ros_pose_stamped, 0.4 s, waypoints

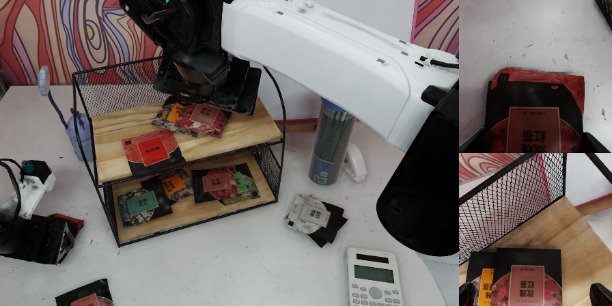R 410 22 222, 62 -5 -78, -26 -95 -15, 93. L 280 307 20, 44 -15 -88, -22 -97 5, 73. Camera -65 -5 572, 70 1 -71, -1 -100 -2
right_pose: {position: {x: 0.4096, y: 0.0225, z: 0.2219}, orientation: {x: -0.932, y: 0.151, z: -0.329, w: 0.027}}
right_gripper: {position: 0.0933}
left_pose: {position: {x: 0.2796, y: 0.3070, z: 0.0204}, orientation: {x: 0.965, y: -0.104, z: 0.235, w: 0.053}}
left_gripper: {position: 0.0731}

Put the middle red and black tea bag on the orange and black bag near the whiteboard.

right_pose: {position: {x: 0.4132, y: 0.0203, z: 0.2176}, orientation: {x: -0.928, y: 0.152, z: -0.339, w: 0.009}}
right_gripper: {position: 0.0940}
left_pose: {position: {x: 0.2861, y: 0.3039, z: 0.0230}, orientation: {x: 0.960, y: -0.098, z: 0.256, w: 0.059}}
left_gripper: {position: 0.0675}
